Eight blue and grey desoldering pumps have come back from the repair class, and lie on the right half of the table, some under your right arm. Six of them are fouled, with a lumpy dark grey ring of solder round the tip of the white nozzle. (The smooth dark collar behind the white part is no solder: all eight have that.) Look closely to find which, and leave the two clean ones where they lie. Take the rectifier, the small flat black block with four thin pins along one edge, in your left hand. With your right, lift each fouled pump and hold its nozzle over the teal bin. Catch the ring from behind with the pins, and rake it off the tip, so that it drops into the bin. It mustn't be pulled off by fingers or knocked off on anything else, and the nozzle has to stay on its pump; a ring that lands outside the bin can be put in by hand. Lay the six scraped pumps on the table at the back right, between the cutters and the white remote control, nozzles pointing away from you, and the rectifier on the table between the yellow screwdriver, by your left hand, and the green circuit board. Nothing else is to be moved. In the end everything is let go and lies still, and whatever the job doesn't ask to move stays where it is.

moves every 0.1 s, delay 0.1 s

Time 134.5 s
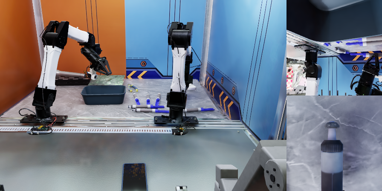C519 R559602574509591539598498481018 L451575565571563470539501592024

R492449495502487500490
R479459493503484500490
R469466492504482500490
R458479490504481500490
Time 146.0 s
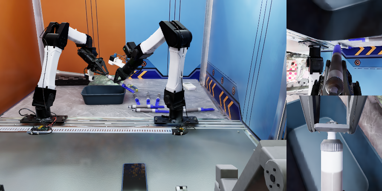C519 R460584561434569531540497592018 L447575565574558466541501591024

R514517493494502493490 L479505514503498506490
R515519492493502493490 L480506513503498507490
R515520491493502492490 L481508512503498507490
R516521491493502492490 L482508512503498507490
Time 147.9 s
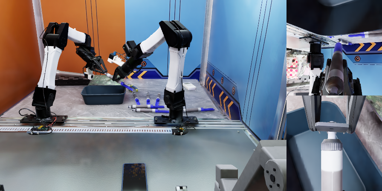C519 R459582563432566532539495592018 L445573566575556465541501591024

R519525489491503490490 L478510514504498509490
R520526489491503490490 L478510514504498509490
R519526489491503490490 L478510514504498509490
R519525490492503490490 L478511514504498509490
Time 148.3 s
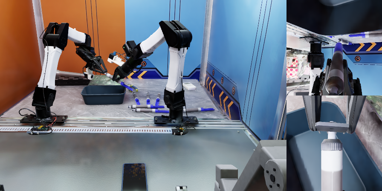C519 R459582562432566532539495592018 L445573566575556465541502591024

R519525490492503490490 L476510515505497509490
R519525490492503490490 L474509516505497509490
R520525490491503490490 L472508517505497509490
R520526490491503490490 L471507518505498509490
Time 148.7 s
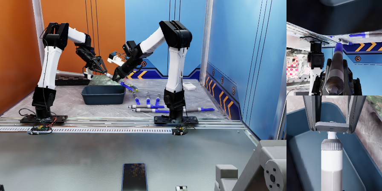C519 R458582562432565532539495592018 L444573566575555465541502591024

R521527490491503490490 L472508518505498509490
R522529488490503489490 L473510517505498509490
R523530487490503489490 L474512516505498509490
R523531487489503489490 L475511516505497509490
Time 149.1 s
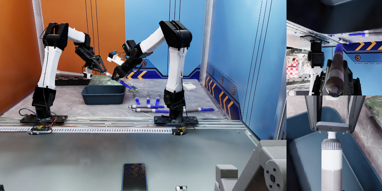C519 R458580563431564533539494592018 L443572567576555464541502591024

R523531487489503489490 L475511516505497509490
R523531487489503489490 L476511516505497509490
R523531487489503488490 L476511515505497509490
R523531487489503489490 L476511515505497509490
R523531487489503489490 L474510517505497509490
R523531487489503489490 L472509518505497509490
R523531487489503488490 L470508518505497509490
R524532487489503488490 L468508519505498509490
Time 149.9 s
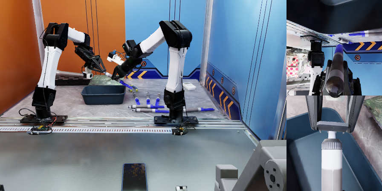C519 R458581563431564533539495592018 L442572567575556465541502591024

R522530488490503489490 L473507516505498508490
R514522494495503493490 L496499503502502502490
R509517497497502495490 L509494495500504499490
R504510499499501497490 L511492495500503498490
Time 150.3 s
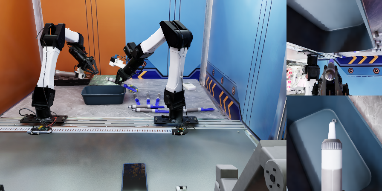C519 R463587559438573528540499591018 L431576574571565471536502593024

R500504502 L511491495500502497490
R499502502 L511491495499502497490
R499502501 L510491495499502497490
R499502501 L507492497
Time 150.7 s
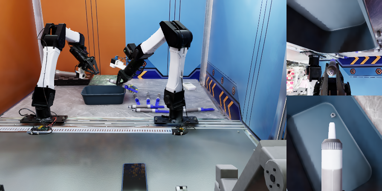C519 R464588559439574529541499591018 L432576573570565470538502592024

R499502501 L504494498
R498501502 L503497499
R498501502 L502498500
hold
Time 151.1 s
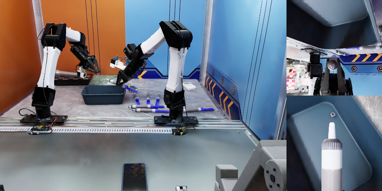C519 R464589559439574528541499591018 L434574572571564469539502592024

hold
hold
hold
hold
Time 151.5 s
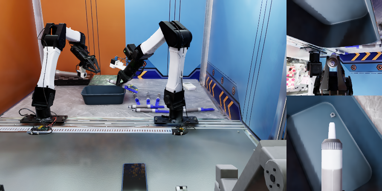C519 R464589560439574529541498591018 L434574572571563469539502592024

hold
R514499504499505499490
R528500508498510498490
R538501514498513497490
R542501516497514496490
R539500519497514496490
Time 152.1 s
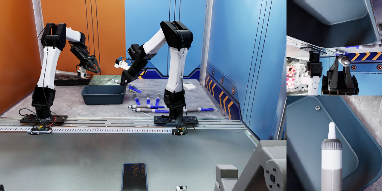C519 R470590563443575532548499588018 L434574572571563469539502592024

R538502521497513496490
R536501522497512496490
R535501524497512497490
R533501526497511496490
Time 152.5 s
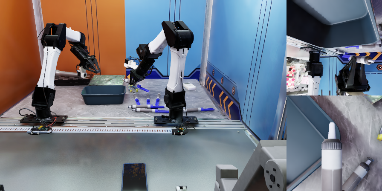C519 R484591572451578539562499578018 L434574572571563469539502592024

R532501527497511496490
R532500527497511496490
R533500526497511497490
R534501526497511497490
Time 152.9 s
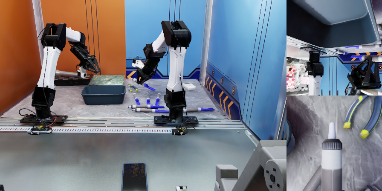C519 R494592580458580543571499571018 L434574572571563469539502592024

R533501526496511497490
R533501526496511497490
R533501526496511497490
R533501525496512497490
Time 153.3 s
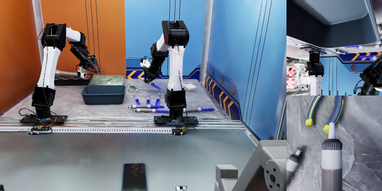C519 R507594591467583546580499559018 L434574572571563469539502592024

R534502525496512497490
R533502525495512497490
R534502525495513497490
R534503525494513498490
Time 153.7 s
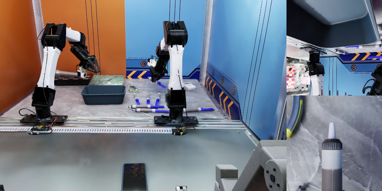C519 R518595600475584547587498549018 L434574572571563469539502592024

R534503523494514498490
R534504523494514499490
R534504522493514499490
R534504523493514499490 L512498495
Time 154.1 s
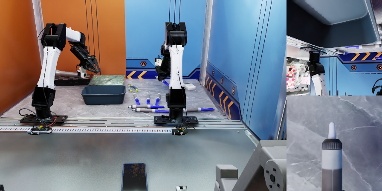C519 R529596610483586547592498538018 L434574572571563469539502592024

R534504522493515499490 L523497489
R533504520493514499490 L535498483
R532505519493514500490 L541497479
R523504511493511500490 L530491486502497499490
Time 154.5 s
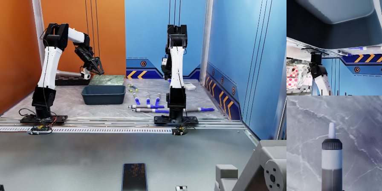C519 R540598619490588546597497526018 L441576569569564466542504591024

R524505512493512500490 L527490490503495498490
R526505513493512500490 L527492491502495497490
R531506519493514500490 L521495492501495498490
R535508519492515501490 L516494495501497497490
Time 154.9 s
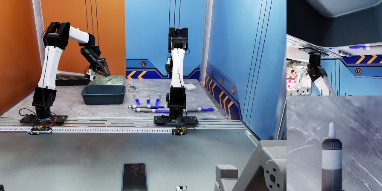C519 R548598627495589545599497516018 L450577564569565467541503591024

R524508508492512501490 L508492499502497497490
R517515503493510501490 L501491501502497497490
R510520498492508501490 L498492500501497497490
R509521502494507501490 L496492499501498498490
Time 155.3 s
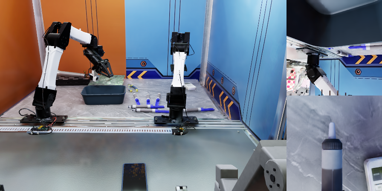C519 R557601632500591542600498506018 L453578564569565467541503591024

R507522501495505501490 L496492499501498498490
R505519497496504501490 L495492500501498498490
R503514497498504500490 L495492500501498498490
R501512498499503500490 L495492500501498498490
